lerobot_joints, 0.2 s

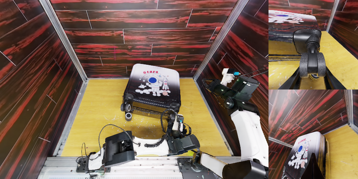R joints -23 69 67 -17 -36 29, 380 -352 349, 93 25 -28, 2 -77 -63, 0. L joints -83 124 90 -5 -62 -39, 216 -193 160, 92 -25 -30, -24 -97 6, 51. Camera -46 58 797, 63 0 -78, 0 -100 -1
{"right_j1.pos": -22.9, "right_j2.pos": 69.3, "right_j3.pos": 66.6, "right_j4.pos": -16.9, "right_j5.pos": -35.9, "right_j6.pos": 29.3, "right_grip.pos": 0, "left_j1.pos": -82.7, "left_j2.pos": 123.8, "left_j3.pos": 89.8, "left_j4.pos": -5.3, "left_j5.pos": -61.9, "left_j6.pos": -39.2, "left_grip.pos": 54}

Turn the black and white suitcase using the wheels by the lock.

{"right_j1.pos": -22.9, "right_j2.pos": 69.3, "right_j3.pos": 66.6, "right_j4.pos": -16.9, "right_j5.pos": -35.9, "right_j6.pos": 29.3, "right_grip.pos": 0, "left_j1.pos": -84.4, "left_j2.pos": 115.1, "left_j3.pos": 77.1, "left_j4.pos": -4.1, "left_j5.pos": -61.2, "left_j6.pos": -38.8, "left_grip.pos": 12}
